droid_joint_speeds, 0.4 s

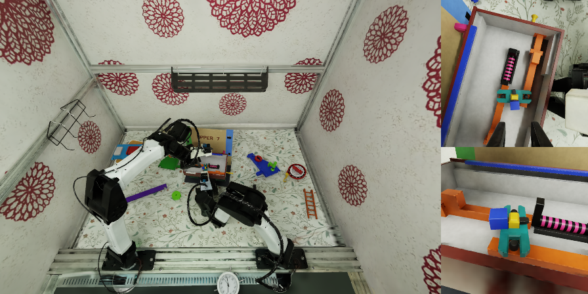R joints 59 126 46 67 55 7, 346 4 73, 99 7 -11, 8 -100 6, 12. L joints -29 107 96 -56 23 51, 354 35 182, 14 -51 -85, -99 -11 -10, 23. Camera -130 -64 879, 64 0 -77, -1 -100 0

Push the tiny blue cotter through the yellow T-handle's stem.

[0.00, 0.00, 0.01, -0.02, 0.00, -0.01, 0.68, 0.00, 0.00, 0.00, 0.00, 0.00, 0.00, 0.76]
